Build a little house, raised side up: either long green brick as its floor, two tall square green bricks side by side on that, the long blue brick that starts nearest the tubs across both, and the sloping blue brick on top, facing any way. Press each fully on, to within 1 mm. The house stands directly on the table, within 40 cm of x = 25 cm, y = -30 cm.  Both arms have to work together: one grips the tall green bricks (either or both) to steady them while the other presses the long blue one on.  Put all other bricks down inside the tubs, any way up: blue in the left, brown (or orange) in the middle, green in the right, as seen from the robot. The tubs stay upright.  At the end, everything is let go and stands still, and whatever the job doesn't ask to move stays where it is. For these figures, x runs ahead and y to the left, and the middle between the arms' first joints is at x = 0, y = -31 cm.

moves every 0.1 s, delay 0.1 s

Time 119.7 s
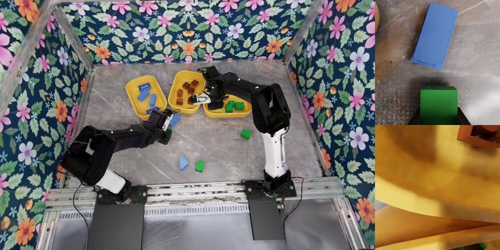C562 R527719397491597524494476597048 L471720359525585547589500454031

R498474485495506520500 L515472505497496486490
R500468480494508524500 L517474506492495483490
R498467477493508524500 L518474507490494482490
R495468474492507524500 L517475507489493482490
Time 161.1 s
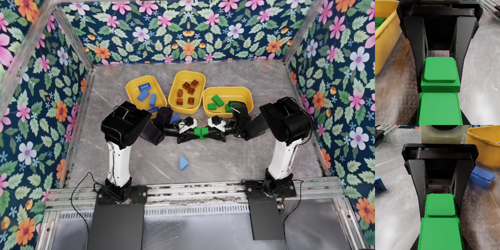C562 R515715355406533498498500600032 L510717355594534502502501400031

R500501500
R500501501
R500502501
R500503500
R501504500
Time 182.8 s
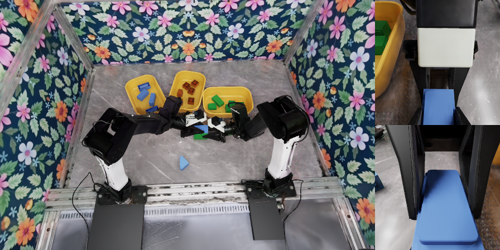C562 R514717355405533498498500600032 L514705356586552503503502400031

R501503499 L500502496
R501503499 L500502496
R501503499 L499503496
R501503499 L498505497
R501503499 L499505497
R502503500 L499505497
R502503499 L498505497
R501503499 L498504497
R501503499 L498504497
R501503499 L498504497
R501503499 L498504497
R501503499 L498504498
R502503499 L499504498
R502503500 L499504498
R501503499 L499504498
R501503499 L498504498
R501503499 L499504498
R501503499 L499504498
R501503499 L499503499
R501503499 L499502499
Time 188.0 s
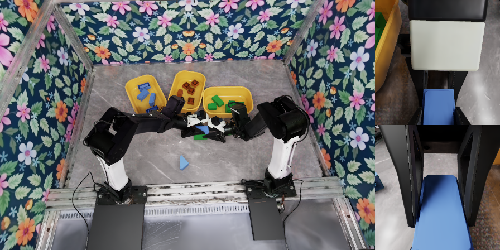C562 R514717355405533498498501600031 L514707355582557502503500400031

R501503500 L496511497499500504490
R501503500 L497511496499500504490
R501503500 L496511497498500504490
R501503500 L496510497498500504490
R501503500 L497510497499500504490
R501503500 L496511496499500504490
R501503500 L496511496499500504490
R501503500 L496511497499500504490
R501503500 L496511497499500504490
R501503500 L496511496498500504490
R501503500 L496510496498500504490
R501503500 L496510497498500504490
R501503500 L496510497499500504490
R501502500499501499526 L497508497499500503520
R501502500499501499526 L498506498499500502520
R500500500500500500523 L498504499499500502518
R496487502505497505500 L498493510503498498500
R505474505509499507500 L494476520509496494500
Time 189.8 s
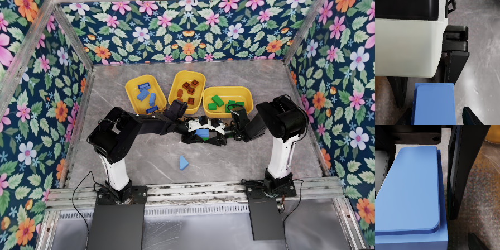C562 R516723354408540499503508600056 L514713350578562495500492400050

R516467504510502508500 L490469522511494492500
R518453504511504509500 L481465522512493492500
R515440506513504511500 L474458525514491492500
R508433507515503511500 L472454527515491491500
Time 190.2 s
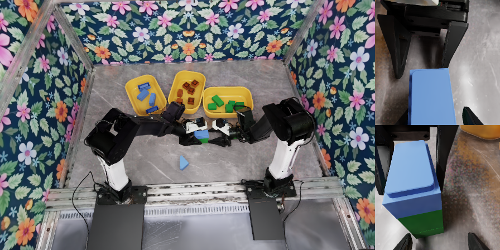C562 R522720354408540506510508599056 L510713348578563496502490401050

R501432503512501512500 L470458525513489494500
R496433499509499512500 L467462523510488496500
R492434496508498512500 L465466521508487498500
R492446496507497510500 L472470521508489498500
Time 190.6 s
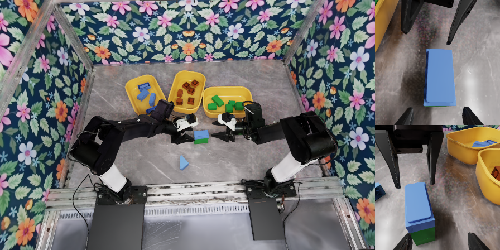C562 R524704355407534515516501599056 L501707349578562504511492401050

R486458490508494502500 L468472520507487500500
R480469484508490494500 L462473520506484501500
R479470485510490493500 L462474520506484501500
R478474487513489490500 L459474520506483502500
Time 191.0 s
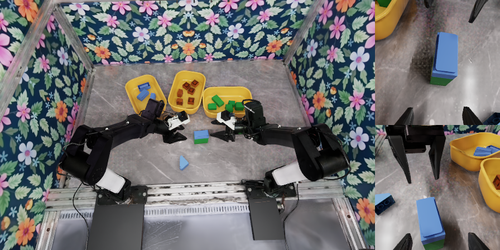C562 R522698352408537513514501599056 L492703349575565509522489403050

R478483486513489487500 L456476519505482503500
R480485488512490490500 L462478518505484503500
R480485490514490489500 L459478516505483504500
R480486491515490488500 L457478515504482505500
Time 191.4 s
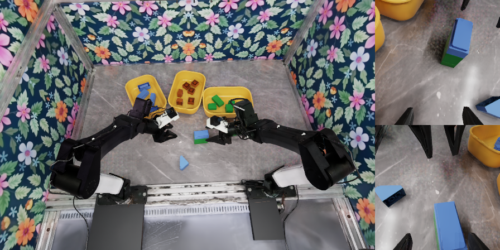C562 R517700346415553506505497600056 L481701350571569517536486408050

R480480495515490493500 L463479517505485504500
R479481496515490492500 L461479516505483504500
R477485495514490489500 L458478516504482505500
R472487492515488486500 L451474518504479506500
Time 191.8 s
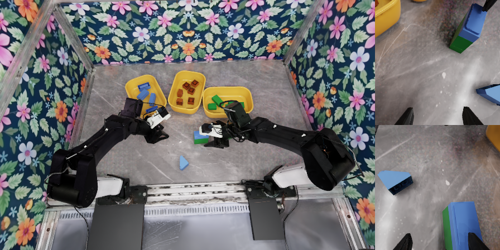C562 R514703341426568503495491599056 L471700348564574521549482415050

R471489492514487485500 L449472519504478507500
R474493494513489484500 L451472519504478508500
R475493494513489483500 L452473518504478509500
R475492494513489484500 L452474516504478510500
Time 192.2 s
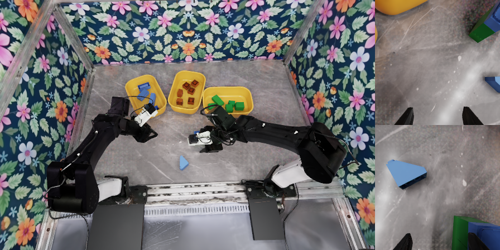C562 R509706335445584501479485597056 L458697349554580526566479427050

R475492494512489484500 L452474516504478510500
R475492495511490484500 L453474516503478510500
R475493494510490484500 L454475515503478510500
R476493493510490484500 L455475515503477511500
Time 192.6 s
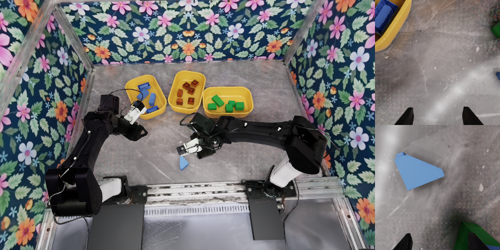C562 R504710331468595504464484592056 L447695348542586529580480443050

R477493493509490484500 L455477514503477511500
R478493493508490483500 L456477514503476512500
R479494492507490483500 L456478514502476512500
R481494491507490482500 L458479514502476512500
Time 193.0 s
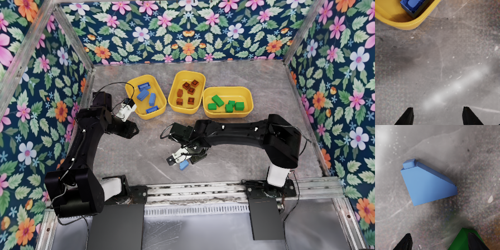C562 R500712328492599512450486586056 L438693348530591529590483460050

R483494490506491483500 L459480513502476512500
R487492493504494489500 L466481513504481510500
R490492494503495490500 L468480513504482510500
R490492494502496492500 L469480514505483509500
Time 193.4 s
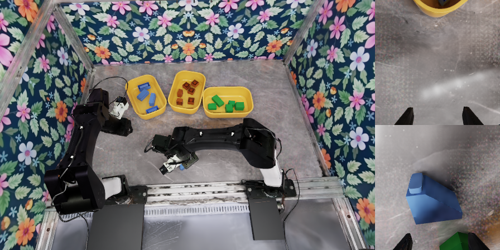C562 R496714326511598519440491579056 L431692348518595525597488477050

R486493492502496493500 L470480514505483509500
R488494491501497496500 L473481514507486508500
R489494491 L475481513507487508500
R488494492499500503500 L475481514507487508500
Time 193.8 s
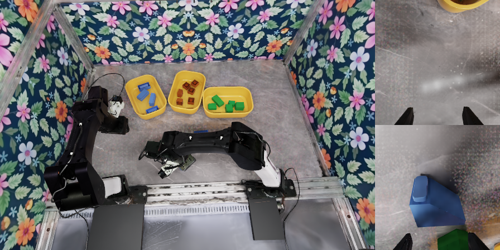C562 R495714325522595524435496576056 L428691347511597522599491488050

R484495492498500505500 L474480514507486508500
R481496490498500506500 L474480515507486509500
R481496490497500506500 L477481514508488508500
R483495492497500507500 L479482514508491507500
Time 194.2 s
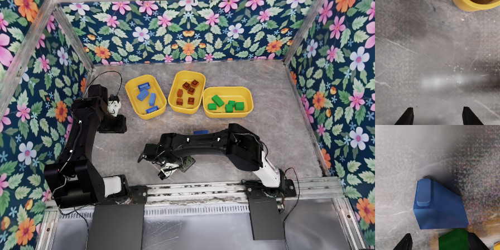C562 R495715324524594525435496576056 L425691347506598519600495497050

R486494493497501507500 L482482514509493506500
R487493494497501507500 L484482514510495505500
R487493494497501507500 L484481515511495505500
R486493494497500507500 L485481515511496505500
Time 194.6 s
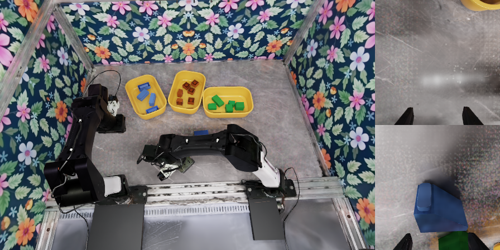C562 R494715323524594525435496576056 L424691347504598518600496501050

R487494494497500506500 L487483514510496504500
R488494495498500506500 L491487511508498503500
R492496496498500504500 L495492507505499502500
R495497498499500503500 L497497503
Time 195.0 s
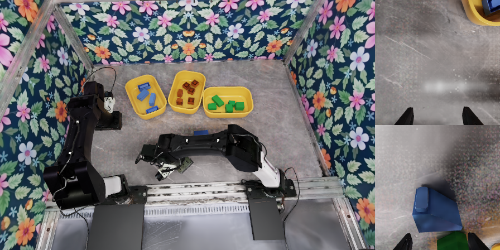C562 R492714322521595524435495576056 L421687350500597525600499504050

R497497500 L499499502
R498497501
R499497501
R499497501
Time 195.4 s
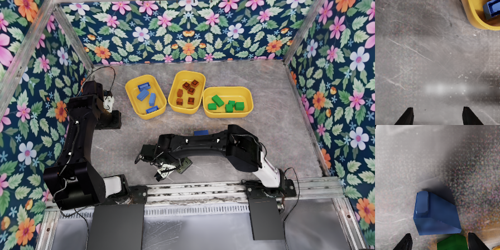C562 R491715322520595523435495576056 L420687351499596526600500504050

R500497501
R500497501
R500497501
R500497501
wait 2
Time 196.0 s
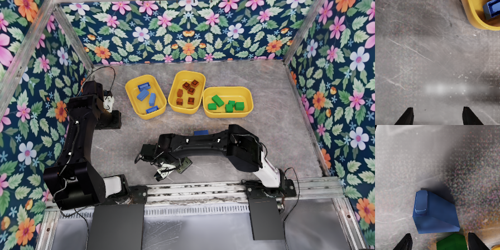C562 R491714322519595523435495576056 L420687351499596526600500504050

hold
hold
R501507500500498498514
R501513500500497497514
R501514500499497496508
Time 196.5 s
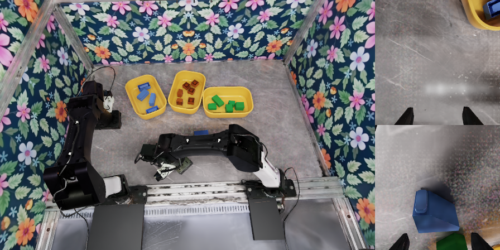C562 R491714322519596523435494576066 L420687351499596526600500504050

R502518500499497495500
R503521499499497494500
R503524500499497493500
R503524500499497493500
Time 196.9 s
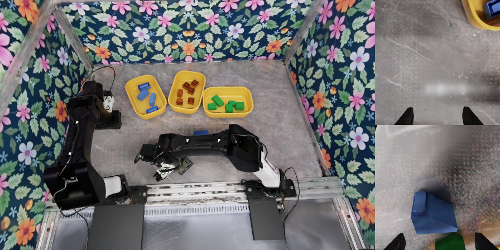C562 R490714322518596523434494575070 L420687351499596526600500504050

R504525500499497493500
R503524500499498493500
R504524500499499493500
R504524501499499493500
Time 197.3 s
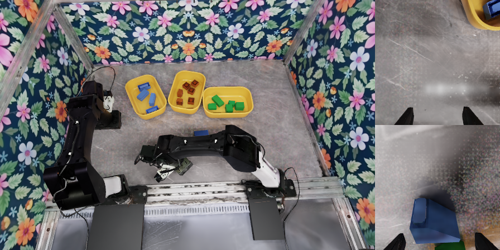C562 R490717322520595523434496575070 L420686351499596526600500504050

R505521501499499494500
R504517501500499495500
R503515501500499495500
R504515501500499495500
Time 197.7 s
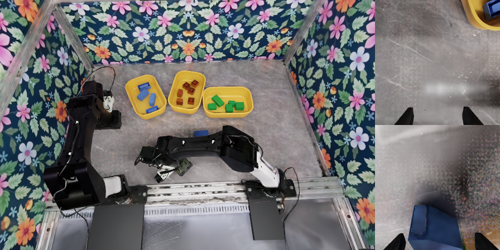C562 R490719322521595522434497575070 L420686351499596526600500504050

R504515501500499495500
R505516500500499495500
R504514501500499495500
R503508501500499497500
R502503501
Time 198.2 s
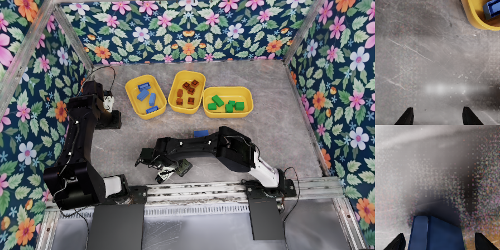C562 R491722322525594522433500574070 L420686351499596526600500504050

hold
hold
hold
R501499500500500500460
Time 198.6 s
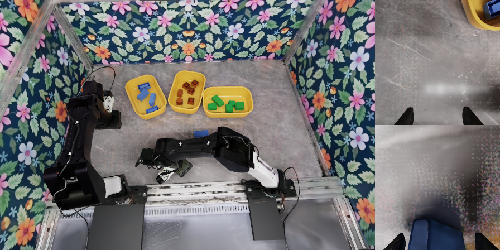C562 R491723322525594523433501574070 L420686351499596526600500504050

R501499500500500500460
R501499500500500500460
R500499500500500500460
R500499500500500500460
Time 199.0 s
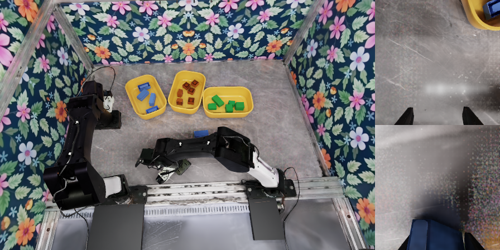C562 R491723322525594523433501574049 L420686351499596526600500504050

R500499500500500500460
R500487500500499503490 L506502499502504498500
R500474500501499506490 L512503499504508496500
R500465500502503511490 L519506498506511494500
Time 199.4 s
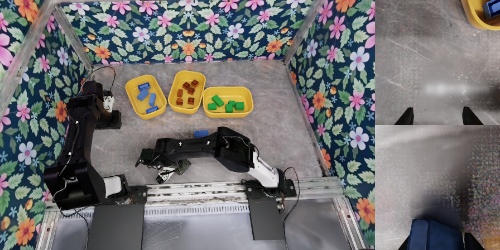C562 R492723322525594523432500574049 L420686351499596527600500503050

R499458500504507516490 L525509498507513493500
R499459501505512519490 L531512499507514492500
R498465501506516520490 L535511500508514491500
R498470503506519521490 L535511501509514491500
